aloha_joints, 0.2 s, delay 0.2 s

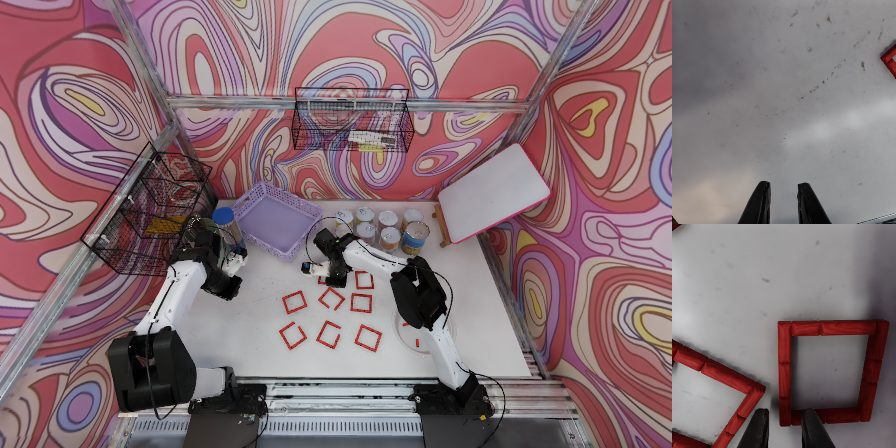R joints 42 131 104 -55 -3 -42, 346 20 26, 8 13 -99, 99 -10 7, 18. L joints 8 80 62 -63 5 29, 261 325 122, 15 -6 -99, -36 -93 0, 19. Camera -101 17 896, 63 0 -78, 0 -100 1
[0.132, 1.403, 1.074, -1.103, 0.081, 0.503, 0.20, 0.741, 2.285, 1.818, -0.962, -0.055, -0.741, 0.20]

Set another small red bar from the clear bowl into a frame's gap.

[0.132, 1.403, 1.074, -1.103, 0.081, 0.503, 0.20, 0.736, 2.079, 1.717, -1.062, 0.006, -0.430, 0.20]
